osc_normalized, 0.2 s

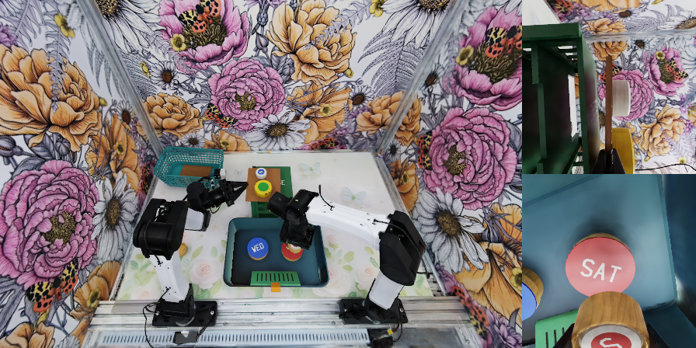R 192 -65 113, -3 -3 -100, -35 -94 4, 50. L 395 114 187, 42 -90 4, -7 1 100, 4. Camera -133 47 886, 64 1 -77, -1 -100 -2

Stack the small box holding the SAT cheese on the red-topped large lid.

[-0.002, 0.001, -0.003, 0.000, 0.000, 0.000, 0.16, 0.004, -0.003, -0.007, -0.002, 0.004, -0.002, 1.00]
